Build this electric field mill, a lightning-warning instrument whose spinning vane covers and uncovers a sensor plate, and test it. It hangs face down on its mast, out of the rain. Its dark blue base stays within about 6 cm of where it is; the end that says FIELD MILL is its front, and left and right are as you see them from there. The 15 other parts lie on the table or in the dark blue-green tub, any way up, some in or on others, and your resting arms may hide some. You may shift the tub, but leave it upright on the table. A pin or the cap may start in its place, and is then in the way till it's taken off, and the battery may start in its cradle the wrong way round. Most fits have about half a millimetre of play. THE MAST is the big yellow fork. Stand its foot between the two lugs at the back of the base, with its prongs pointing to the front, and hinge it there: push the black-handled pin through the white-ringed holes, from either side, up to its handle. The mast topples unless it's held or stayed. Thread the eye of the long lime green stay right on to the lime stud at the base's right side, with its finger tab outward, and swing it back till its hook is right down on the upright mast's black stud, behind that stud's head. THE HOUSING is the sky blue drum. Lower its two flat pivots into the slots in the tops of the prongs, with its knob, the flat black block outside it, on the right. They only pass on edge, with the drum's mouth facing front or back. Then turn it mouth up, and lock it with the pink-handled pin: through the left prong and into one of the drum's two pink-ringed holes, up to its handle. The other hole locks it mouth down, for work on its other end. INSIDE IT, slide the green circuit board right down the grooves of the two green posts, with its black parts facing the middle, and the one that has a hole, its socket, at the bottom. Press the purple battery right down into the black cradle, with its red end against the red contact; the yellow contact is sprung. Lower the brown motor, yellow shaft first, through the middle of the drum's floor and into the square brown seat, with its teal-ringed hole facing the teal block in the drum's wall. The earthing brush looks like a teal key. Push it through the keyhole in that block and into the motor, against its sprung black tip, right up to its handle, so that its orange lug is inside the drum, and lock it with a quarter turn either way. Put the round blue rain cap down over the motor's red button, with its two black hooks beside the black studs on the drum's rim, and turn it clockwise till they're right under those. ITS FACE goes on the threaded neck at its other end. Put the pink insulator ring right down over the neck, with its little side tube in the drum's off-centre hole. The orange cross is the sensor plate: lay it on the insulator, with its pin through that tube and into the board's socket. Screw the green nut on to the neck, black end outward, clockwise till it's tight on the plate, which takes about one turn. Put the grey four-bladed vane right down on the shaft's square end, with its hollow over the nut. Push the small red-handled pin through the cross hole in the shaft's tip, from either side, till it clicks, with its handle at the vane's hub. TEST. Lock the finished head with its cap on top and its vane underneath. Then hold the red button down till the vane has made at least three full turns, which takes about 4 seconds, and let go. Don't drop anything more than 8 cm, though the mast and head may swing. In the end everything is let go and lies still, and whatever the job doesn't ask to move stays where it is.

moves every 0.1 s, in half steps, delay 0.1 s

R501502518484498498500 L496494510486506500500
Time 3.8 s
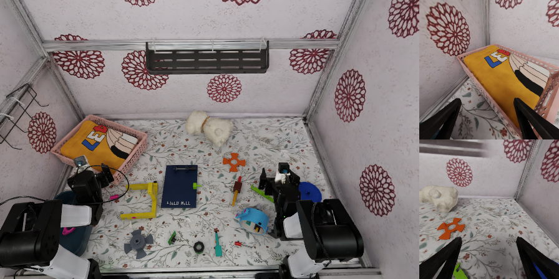C550 R565695377505518598600496496088 L386696378456531584589503546088

R501502535469494497500 L494490520473514501500
R501490535465492498500 L494478520467518501500
R501486521463492496500 L498470513469520499500
R500510500456490498500 L504486499465520498500
R497518491453490498500 L507498493463520496500
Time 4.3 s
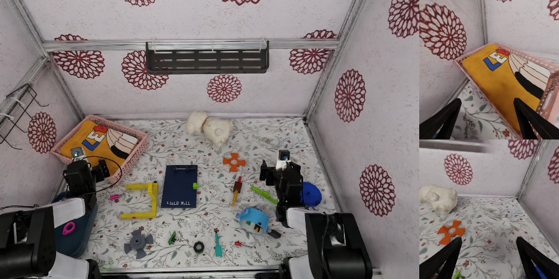C550 R565690383502531595600495499088 L384691381461542582592508539088

R499502482456490498500 L509492483465522495500
R498484472460490499500 L512480475466522494500
R498470463465492501500 L513466468469522494500
R497466459465492501500 L513460468470522492500
R494456433459492503500 L520444442465522487500
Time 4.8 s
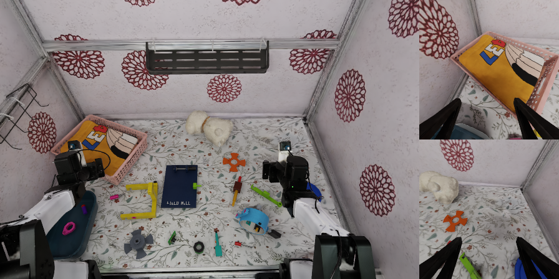C550 R565685380499550587600496504088 L384686378471558576596511527088

R496444407452492505500 L526430417461524482500
R485434392450492506500 L556424408458524479500
R471440386446492507500 L584432408455524476500
R460474403445490506500 L604470420451524478500
R455498418445492506500 L610498430450524479500
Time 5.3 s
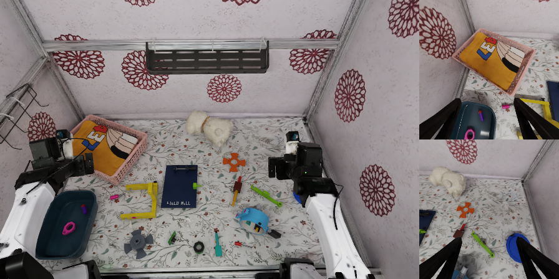C550 R563668367495567574600499508088 L392668368486572567599507514088

R456508434449494505500 L599508438452518482500
R460506444452496502500 L589504440456514486500
R464494448458498499500 L582494441459510489500
R467486451460498496500 L578488439463510494500
R473482451463498494500 L572482439466510496500
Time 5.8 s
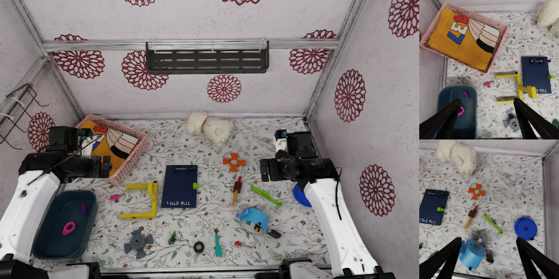C550 R553667359489584554599504515088 L412666360501587550600500497088

R477484453468500492500 L559482440469508499500
R483488456470500492500 L546482444472506502500
R488490459473502492500 L536484451476504504500
R496494470480502494500 L521492461482500504500
R496490476486502494500 L516492468486500503500
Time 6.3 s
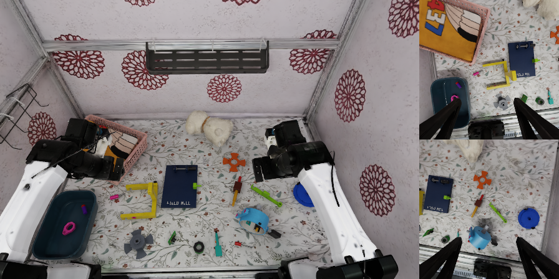C550 R549664354490591540598503517088 L423662353505593538599500489088

R493488481489500494500 L512490475489500503500
R490482487493498496500 L515486480491502503500
R490484490493498496500 L514486483494502503500
R493486490493500496500 L512488483494502503500
R492486491493500496500 L512488483494502503500
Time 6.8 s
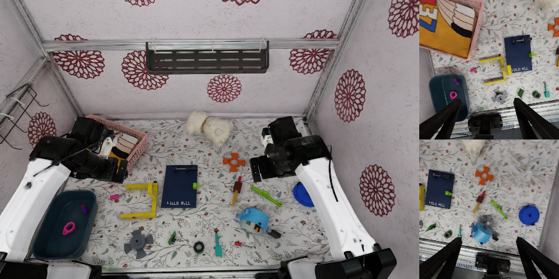C550 R546662353491593536598503519088 L426661350505594534599500486088

R492486491494500497500 L512486486
R493488490494500497500 L510488487
R499492490 L505490487
R500494492 L499494490
R502496493 L497494491
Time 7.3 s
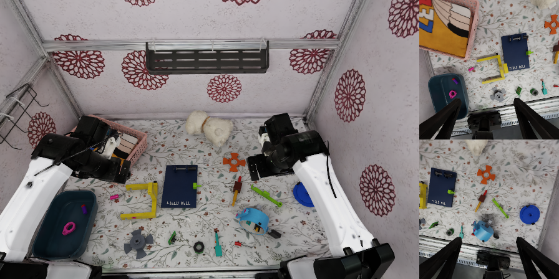C550 R545660352491593534598503520088 L428660349505594533599500484088

R503496494 L496494493
R502494496 L497494494
R502494496 L497496494
R502496496 L499498496
R502500496
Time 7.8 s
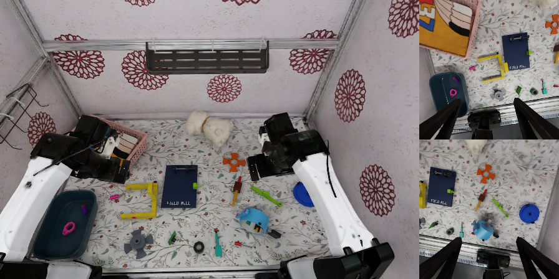C550 R545660352491594534598502519088 L428659348504595532599501485088

hold
hold
hold
hold
R487500504506504494470 L493502510509502489500
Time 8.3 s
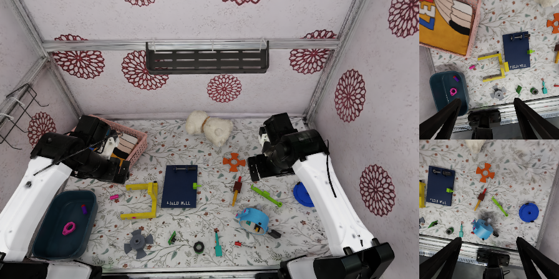C550 R545660351492594533598502519088 L428659348504595532599501486088

R474500508510510487470 L486504517516504479500
R453510523512512489484 L481506521525506474500
R443520541513516490500 L485500520530512474500
R442526553513518493500 L497492523533516474500
R435526551516518496500 L497490525536518477500
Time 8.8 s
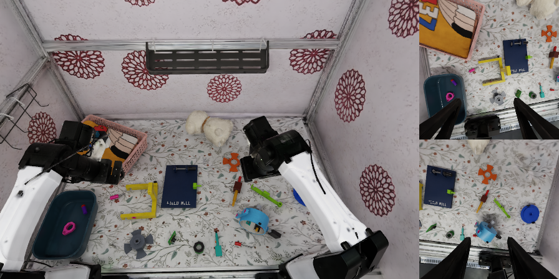C550 R535663353500593536598494518059 L422661350514590541599491488088

R433522548518516499500 L495490527539518480500
R431518544520516500500 L494490525540520481500
R427520540520516500500 L491484522543520484500
R423520535521514502500 L490480521546520487500
R423518532523514503500 L493480518543520490500
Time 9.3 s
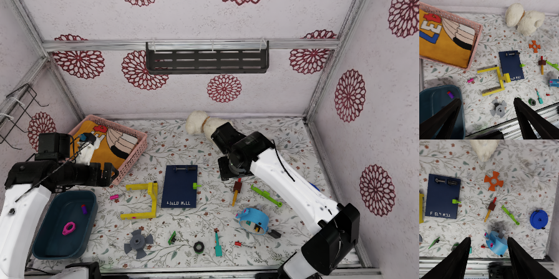C550 R520670358504591541599490513058 L417661352524579556597483482088

R423518527524514505500 L493480515543520492500
R422520522523514506500 L494480514543518495500
R423520518523512506500 L491482511541518497500
R422522514521512508500 L491486505537514498500
R422522508521512508500 L487490501533510499500
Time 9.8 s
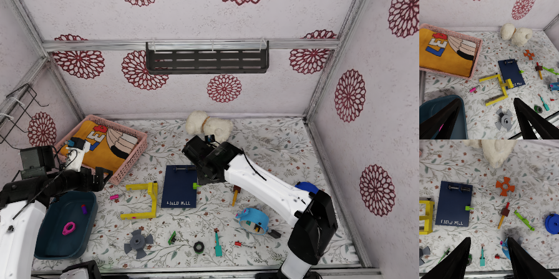C550 R504676359504587549599490509058 L413661352529566569596484475088

R422520505521510508500 L487498498528508501500
R424522498521508508500 L494494500521508502500
R425524494521508508500 L503492503518510502500
R427524493522508509500 L508488506516510502500
R425526489520508509500 L507492504513508502500
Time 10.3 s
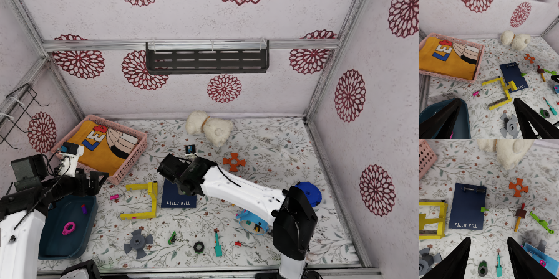C550 R488683355503583556599491508058 L411661351529561574596486474088

R425526489520506509500 L506494503510508502500
R427524487520506509500 L506494503508508500500
R427526490518506510500 L504496502508506500500
R427528490518506510500 L501496501506504500500
R427528493518504510500
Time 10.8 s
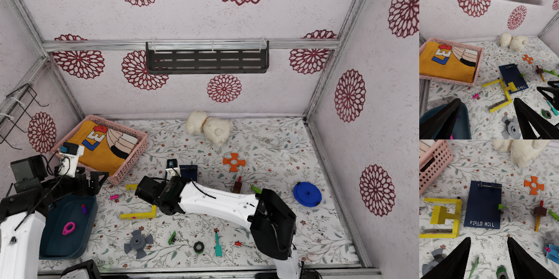C550 R472690349499578562600495508058 L412661352531558575595487471088

R426532498517504509500
R424532504517504509500
R423532510517504509500
R432534510515504507500
R440530507513502507500
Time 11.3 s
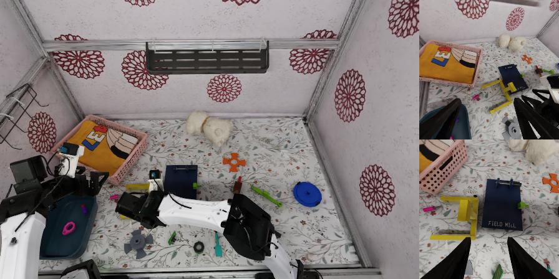C550 R457698346495574567600499509058 L412660352532557576594488470088

R450526506511502506500
R460520508510502504500
R469516508508502503500
R481512510508502500500
R490512515507502499500
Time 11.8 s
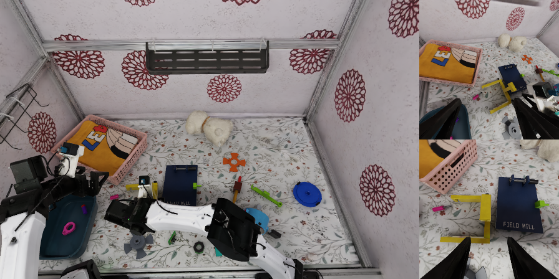C550 R449702346492572569599501510058 L412660352532558575594487470088

R494512520507504499500
R497514523507504499500
R498516527507504499500
R499516528506504497500
R498518527506504497500
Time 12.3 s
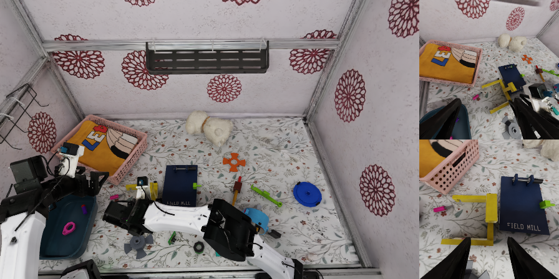C550 R447704346492572569599502510058 L412660352532558575594487470088

R501514527506504497500
R504510524506504497500
R505506523506502497500
R505504520506502497500
R505504520506502497500
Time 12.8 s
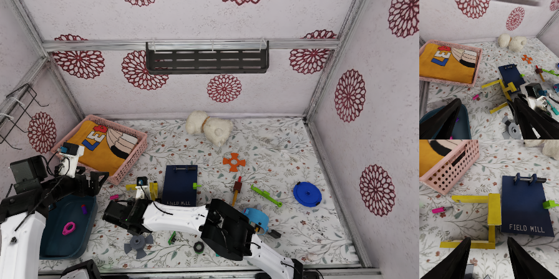C550 R446705347492572569600502509058 L412660352532558575594487470088

R507504519504502496500
R507506516504502496500
R504506510
R501502504
hold
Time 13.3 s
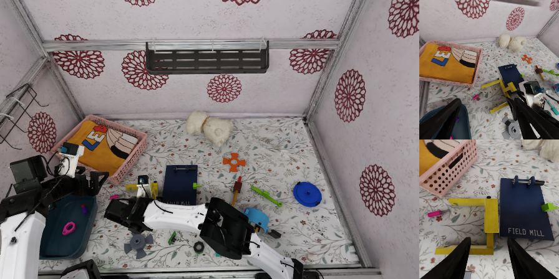C550 R447706350494570571600500508058 L412660352532558575594487470088

hold
hold
hold
R503508514
R505516528501500499500
R508522537
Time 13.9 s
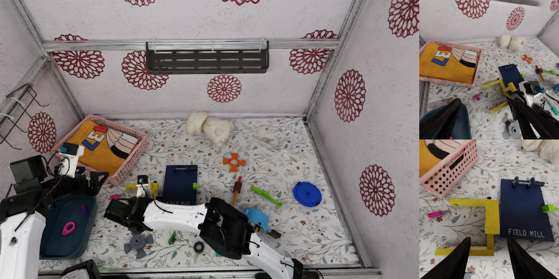C550 R447706351493570571600501509058 L411660352532558575595487470088

R508526537
R506528530
R504526521
R501520510
R500518508
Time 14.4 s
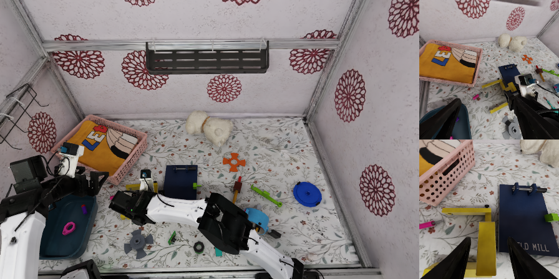C550 R448708358494569572600500508058 L411660352532558575595487470088

R498516510
R498518510
R498518513
R497514511
R494508508
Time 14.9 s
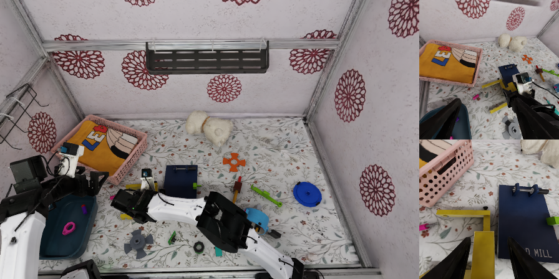C550 R448710360496569573600498508058 L411660352532558575595487470088

R493504504
R492504500
R492504497
R493504498
R493504498
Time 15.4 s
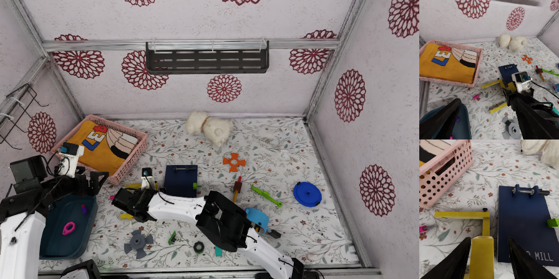C550 R448710361495569573600499508058 L411660352532558575595487470088

R494504497
R497504497
hold
hold
R501502501501500499460
